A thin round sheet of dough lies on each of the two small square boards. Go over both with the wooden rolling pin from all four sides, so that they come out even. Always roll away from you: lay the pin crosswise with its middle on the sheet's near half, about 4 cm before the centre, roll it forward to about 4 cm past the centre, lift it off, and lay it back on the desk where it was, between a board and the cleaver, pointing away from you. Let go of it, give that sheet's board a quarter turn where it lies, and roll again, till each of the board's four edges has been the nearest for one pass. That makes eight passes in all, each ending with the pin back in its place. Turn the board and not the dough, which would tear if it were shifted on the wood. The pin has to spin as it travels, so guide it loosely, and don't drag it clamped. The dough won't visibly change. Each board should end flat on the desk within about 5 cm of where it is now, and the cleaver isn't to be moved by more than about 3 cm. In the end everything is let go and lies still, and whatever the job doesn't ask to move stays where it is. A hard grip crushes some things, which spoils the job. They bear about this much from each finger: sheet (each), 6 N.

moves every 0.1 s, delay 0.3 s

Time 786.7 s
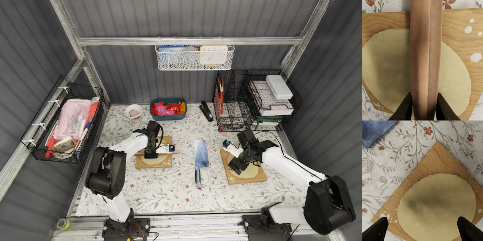C551 R565707351490596526569488572088 L456716371500598521500521402027

L499500493497500501490
L499500495
L499499498
hold
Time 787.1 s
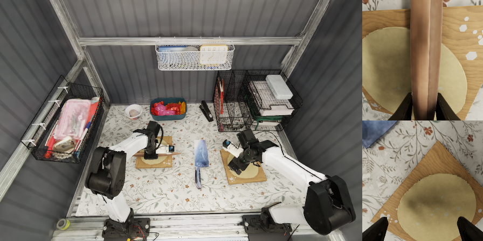C551 R565707351490596526569488572088 L455716369499598518500518402027

hold
L501498501
L501499501
L500499502
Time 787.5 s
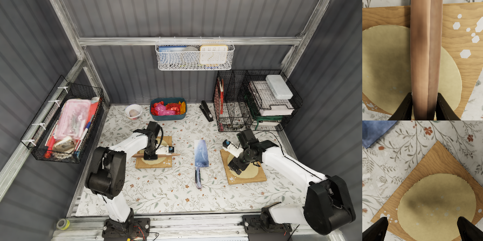C551 R565707351490596526569488572088 L455716368499599516500517401027

L500499502501500500514
L500499502500500500508
L500499501500500500505
hold
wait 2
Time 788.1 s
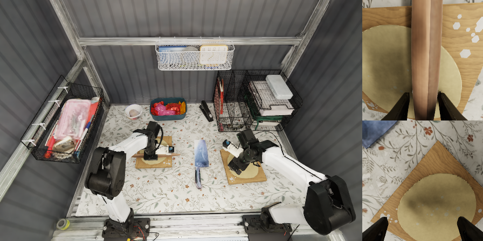C551 R565707351490596526569488572088 L455716368499599517500517401036

hold
L500499506
L500499510
L500501521
L499505529
L497510522
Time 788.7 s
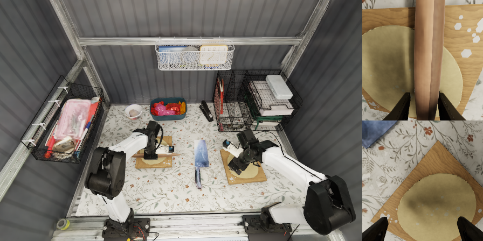C551 R565707351490596526569488572088 L455715369499598518500518402035

L497512526
L497512530
L496512536503501500500
L497513535505500500500
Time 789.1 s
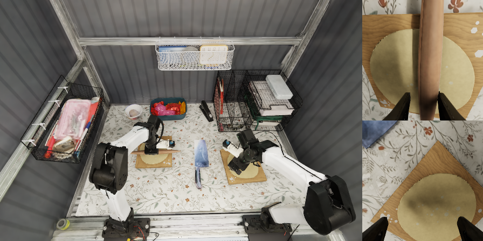C551 R565707351490596526569488572088 L456712374499599515501515401035

L497513536507500500500
L498515536507500500500
L498516536507501501500
L497518534506501501500
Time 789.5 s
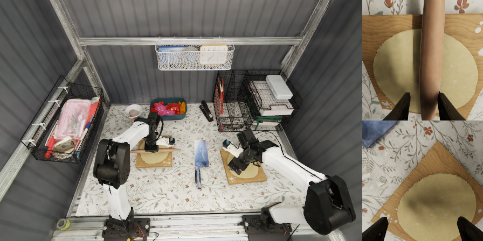C551 R565707351490596526569488572088 L456712377500599511501511401035

L496521527503501501500
L496523513
L496522505496501502500
L496518503496501502500
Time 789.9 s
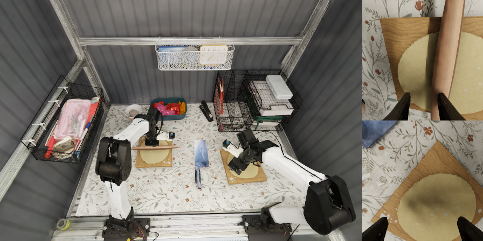C551 R565707351490596526569488572088 L456710386501598519502519402035

L497513503497501502500
L497511502
L496512500497501502500
L496513499497501502500
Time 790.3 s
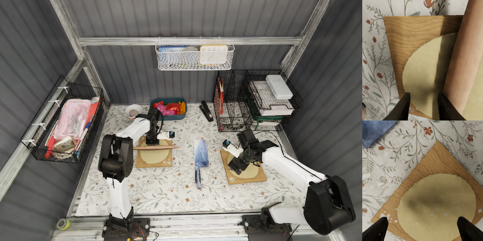C551 R565707351490596526569488572088 L456713389501598519502519402035

L496513499497501502500
L496513499497501502500
L496511499497501502500
L496507500
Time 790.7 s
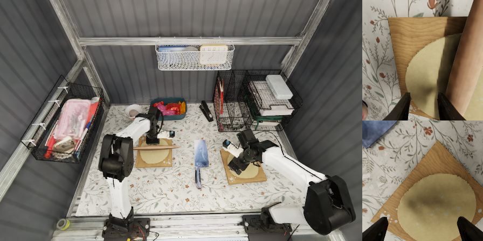C551 R565707351490596526569488572088 L456712390501598519502519402035

L497502500
hold
hold
hold
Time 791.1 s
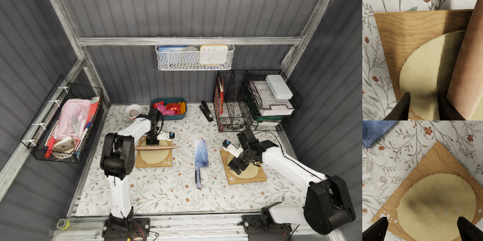C551 R565707351490596526569488572088 L455716389499599517500517401035

hold
L501492500
L502485500
L502477496
L502473492
L502474482
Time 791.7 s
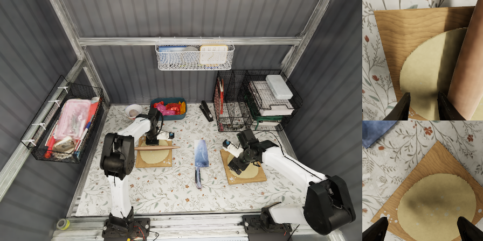C551 R565707351490596526569488572088 L455715389499599517500517401035

L502471477
L502474470502500499508
L503483462501499499508
L504495461
